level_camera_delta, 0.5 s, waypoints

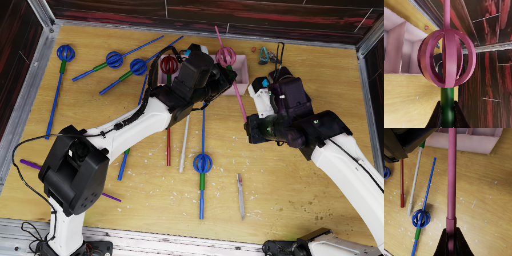R 159 678 303, -34 85 40, 93 24 27, 11. L 118 665 447, 69 43 58, 50 -86 4, 15. Camera 846, 2 92 40, 100 -2 0

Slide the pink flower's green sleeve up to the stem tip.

R503505470497499501498 L485498534499498502499
